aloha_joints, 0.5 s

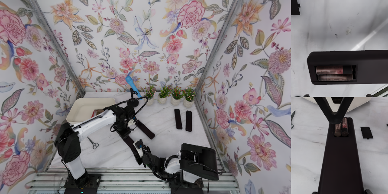R joints 73 88 13 53 27 12, 166 -2 81, 66 66 -35, 70 -71 -2, 47. L joints -42 104 87 -74 0 4, 243 85 128, -2 2 -100, -72 -69 0, 58. Camera -112 -68 870, 68 0 -73, 0 -100 0
[-0.739, 1.813, 1.512, -1.299, 0.001, 0.073, 0.62, 1.279, 1.535, 0.220, 0.919, 0.464, 0.209, 0.50]

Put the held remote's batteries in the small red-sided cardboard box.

[-0.719, 1.846, 1.442, -1.194, 0.010, 0.075, 0.62, 1.279, 1.535, 0.220, 0.919, 0.464, 0.209, 0.02]
